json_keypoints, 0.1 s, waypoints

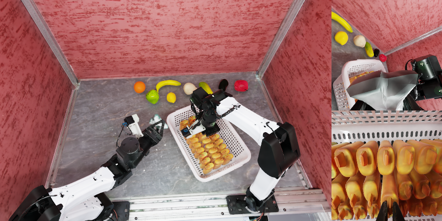R 287 -134 116, 3 2 -100, 93 36 4, 5. L 277 63 224, 82 -56 -8, -21 -43 88, 41. Camera -107 44 890, 56 -1 -83, -5 -100 -2
{"right": {"points": [283.2, -136.8, 236.0, 275.5, -138.8, 115.6, 299.0, -129.7, 116.6]}, "left": {"points": [178.0, 130.7, 233.1, 270.3, 50.0, 250.2, 283.1, 76.2, 196.9]}}

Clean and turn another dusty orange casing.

{"right": {"points": [283.1, -134.4, 220.0, 278.2, -135.7, 99.7, 296.9, -128.5, 100.5]}, "left": {"points": [178.3, 130.3, 232.7, 272.0, 52.2, 245.2, 282.7, 74.3, 201.0]}}
